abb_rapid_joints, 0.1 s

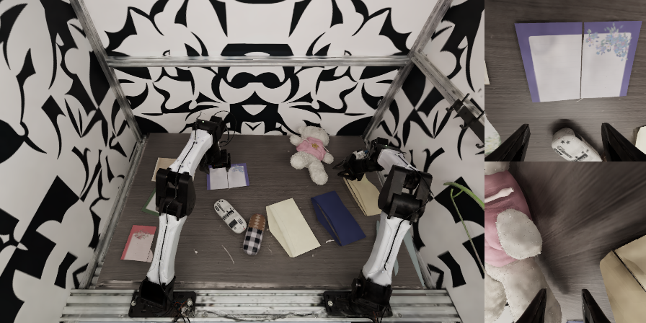R joints -18 135 106 -50 -38 22, 503 -365 50, 36 53 -77, -46 -61 -64, 32. L joints -15 140 137 -81 4 -20, 465 157 102, 4 -9 -99, 7 -99 10, 70. Camera -123 66 904, 62 -1 -78, 0 -100 1
T_ROB_R: MoveAbsJ [-17.7,135.1,106.3,-49.6,-38.0,22.1], vmax, fine, tool0;
T_ROB_R: g_MoveTo 31.6;
T_ROB_L: MoveAbsJ [-14.9,139.9,136.6,-81.5,3.7,-19.9], vmax, fine, tool0;
T_ROB_L: g_MoveTo 69.6;

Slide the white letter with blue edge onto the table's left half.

T_ROB_R: MoveAbsJ [-15.0,134.8,103.1,-43.8,-37.0,25.4], vmax, fine, tool0;
T_ROB_R: g_MoveTo 32.0;
T_ROB_L: g_MoveTo 70.4;
